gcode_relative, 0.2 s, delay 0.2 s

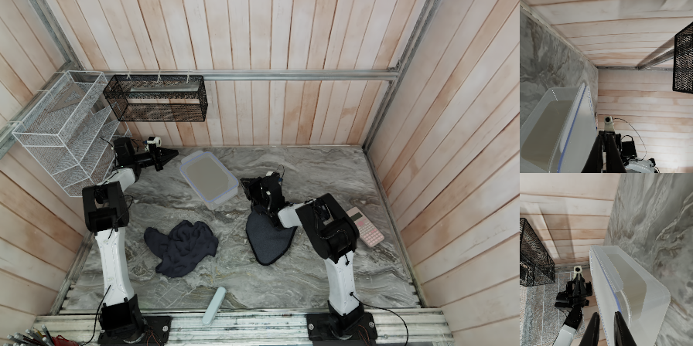R 470 -9 102, 75 61 -27, -22 -15 -96, 12. L 605 273 128, 39 -92 -7, 4 -6 100, 6. Camera -122 -64 890, 63 -1 -78, -1 -100 0

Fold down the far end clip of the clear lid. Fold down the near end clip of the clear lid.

T1 G91 G1 X-17.7 Y13.5 Z-4.5 A-0.9 B0.0 C-8.3 S3.8
T2 G91 G1 X-0.5 Y-8.6 Z-6.3 A0.0 B0.2 C0.4 S4.1
